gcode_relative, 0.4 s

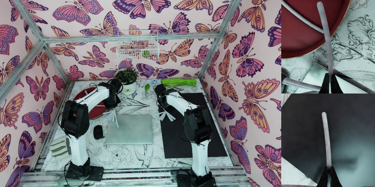R 429 -175 60, 29 -28 -91, -72 -70 -1, 4. L 402 220 77, 16 13 -98, 61 -79 -1, 4. Camera -102 -29 881, 62 6 -78, 8 -100 -2

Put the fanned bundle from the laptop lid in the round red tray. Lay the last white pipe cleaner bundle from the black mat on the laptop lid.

T1 G91 G1 X-29.6 Y50.9 Z-0.5 A0.2 B-0.3 C-0.3 S0.0
T2 G91 G1 X26.4 Y34.3 Z-1.1 A-0.1 B0.3 C-2.6 S0.0
